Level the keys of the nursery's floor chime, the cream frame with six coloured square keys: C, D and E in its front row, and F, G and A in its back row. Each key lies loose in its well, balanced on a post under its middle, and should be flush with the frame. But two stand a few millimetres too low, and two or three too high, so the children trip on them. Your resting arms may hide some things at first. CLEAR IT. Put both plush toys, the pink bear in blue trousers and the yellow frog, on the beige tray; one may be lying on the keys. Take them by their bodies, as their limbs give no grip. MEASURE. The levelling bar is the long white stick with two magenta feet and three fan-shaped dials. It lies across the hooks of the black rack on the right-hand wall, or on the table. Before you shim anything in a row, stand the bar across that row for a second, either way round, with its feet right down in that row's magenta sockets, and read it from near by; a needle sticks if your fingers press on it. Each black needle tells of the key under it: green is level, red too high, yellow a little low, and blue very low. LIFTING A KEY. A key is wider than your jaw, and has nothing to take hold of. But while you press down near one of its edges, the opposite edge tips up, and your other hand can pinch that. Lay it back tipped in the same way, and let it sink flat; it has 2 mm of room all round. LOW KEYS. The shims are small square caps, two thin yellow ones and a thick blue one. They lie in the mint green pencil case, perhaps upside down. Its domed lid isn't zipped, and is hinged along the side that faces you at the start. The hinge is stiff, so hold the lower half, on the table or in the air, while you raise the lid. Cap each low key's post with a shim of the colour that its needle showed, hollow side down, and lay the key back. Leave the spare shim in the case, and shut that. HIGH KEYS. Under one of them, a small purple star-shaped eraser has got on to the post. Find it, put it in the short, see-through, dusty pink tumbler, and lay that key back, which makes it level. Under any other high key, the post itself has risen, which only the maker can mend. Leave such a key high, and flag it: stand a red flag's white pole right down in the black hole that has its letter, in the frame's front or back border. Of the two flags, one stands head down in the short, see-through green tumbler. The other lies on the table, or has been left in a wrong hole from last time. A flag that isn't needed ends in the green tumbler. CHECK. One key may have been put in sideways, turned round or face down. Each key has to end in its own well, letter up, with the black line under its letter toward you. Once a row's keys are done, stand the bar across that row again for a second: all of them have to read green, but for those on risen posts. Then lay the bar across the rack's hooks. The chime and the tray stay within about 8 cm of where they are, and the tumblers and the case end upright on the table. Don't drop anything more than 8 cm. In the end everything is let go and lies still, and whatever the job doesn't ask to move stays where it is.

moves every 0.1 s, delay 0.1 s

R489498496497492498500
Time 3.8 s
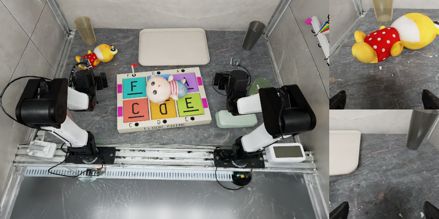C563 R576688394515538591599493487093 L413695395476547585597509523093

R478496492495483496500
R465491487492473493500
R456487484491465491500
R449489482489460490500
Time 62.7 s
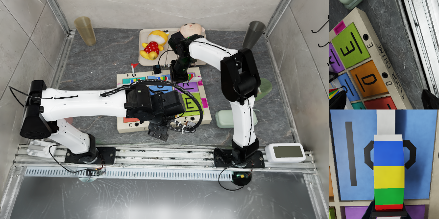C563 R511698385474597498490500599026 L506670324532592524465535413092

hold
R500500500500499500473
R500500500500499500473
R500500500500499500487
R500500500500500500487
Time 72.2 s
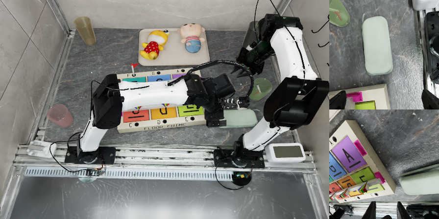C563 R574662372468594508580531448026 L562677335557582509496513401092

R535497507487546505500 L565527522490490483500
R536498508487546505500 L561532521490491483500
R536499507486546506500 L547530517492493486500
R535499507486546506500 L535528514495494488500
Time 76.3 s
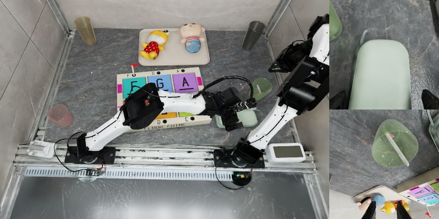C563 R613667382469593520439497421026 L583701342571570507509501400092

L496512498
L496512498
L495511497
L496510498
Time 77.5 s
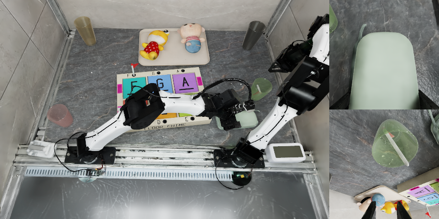C563 R613667382469593520439497421026 L582704341571571506508500400073

L500499499499500500460
L500499500500500500460
L500499500500500500460
hold
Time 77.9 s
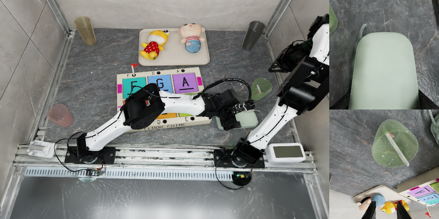C563 R613667382469593520439497421026 L582704341570571506508500400073

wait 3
L498484500
L496470501
L490448503
L484426506
L482406509
L485389513503499494490
L486383515504499492490
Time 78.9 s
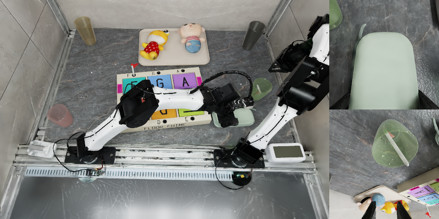C563 R613667382469593520439497421026 L576692343565576505509499400073

L484386515504499492490
L480398521503499494490
L476409527502498496490
L478444538501496498490
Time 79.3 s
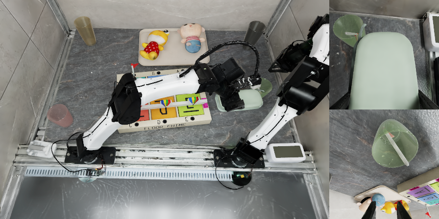C563 R613667382469593520439497421026 L573664350570571508511500401073

L482479546501496499490
L492529540499497502490
L502562532498498504490
L512572521
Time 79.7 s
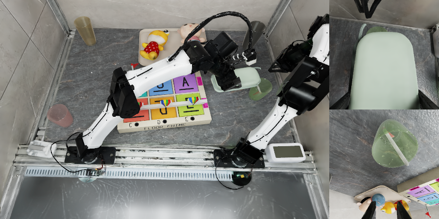C563 R613667382469593520439497421026 L568664366568572513518500402073

L520564516501500498490
L526551515503500493490
L529542517505500490490
L528536517505500490490
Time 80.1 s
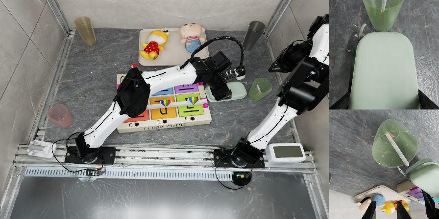C563 R613667382469593520439497421026 L571691368564576511519498402073

L526535516504499491490
L520524512504500492490
L516512509504500492490
L510500506503500494490
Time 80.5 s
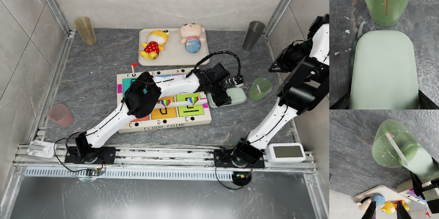C563 R613667382469593520439497421026 L575704371566574512518499402073

L507499504502499496490
L505500503501499497490
L504500503501499497490
L504500503
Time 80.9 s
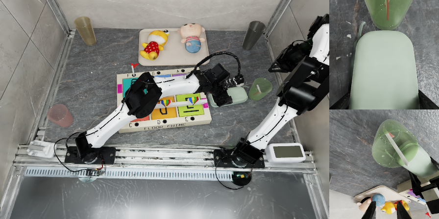C563 R613667382469593520439497421026 L576704371568572513518500402073

L504500503
L503500502
L502500502
hold
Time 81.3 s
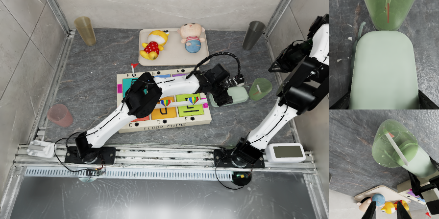C563 R613667382469593520439497421026 L577703372569571513519500402073

hold
hold
hold
hold
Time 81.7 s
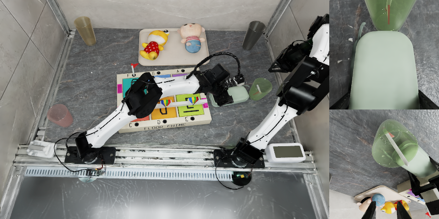C563 R613667382469593520439497421026 L577703372570570514519500402073

R489508505498491496473 L499501500500500500520
R477515509496483493473 L499501500500500500520
R464525515493473489490 L499501500500500500518
R454533519491465486500 L498502499
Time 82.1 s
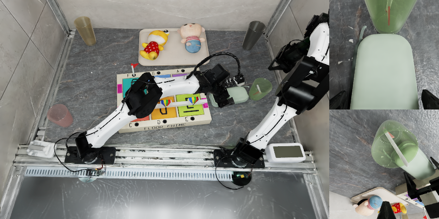C563 R608668384472595515448498414000 L578703372570570514519501402092

R454539520489462484500 L490499497498501507500
R458540519489462482500 L483495495497501512500
R462537519489462481500 L477492494496501516500
R463535519489462481500 L473491494497501518500
